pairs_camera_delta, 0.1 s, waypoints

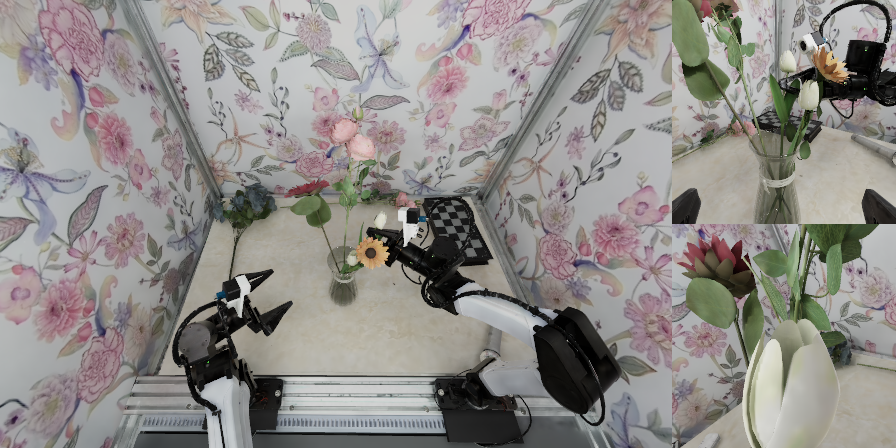R 94 22 735, -82 -50 29, 49 -33 80, 3. L -136 150 651, 82 -50 28, 57 63 -53, 95. Camera 882, 0 -64 -77

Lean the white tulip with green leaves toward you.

R: position x=+21 y=-46 z=-43 rotation rx=-0.6 ry=+0.6 rz=-0.9 grip=-3 | L: position x=+0 y=+1 z=+0 rotation rx=-0.2 ry=-0.5 rz=-0.2
